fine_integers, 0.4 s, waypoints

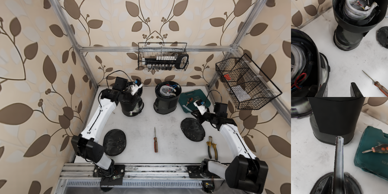R 334 -264 176, 63 50 -60, 62 -78 0, 14. L 379 120 289, 46 -53 -71, -71 -70 7, 32. Camera -97 55 909, 61 2 -79, 1 -100 -2
33435,-26413,17566,-24309,-8467,-12149,1393,37918,12048,28886,24339,-9820,9519,3172

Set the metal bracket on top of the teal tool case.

45034,-35032,14322,-27311,-974,-15349,0,44440,13374,29403,28323,-2934,10604,2748
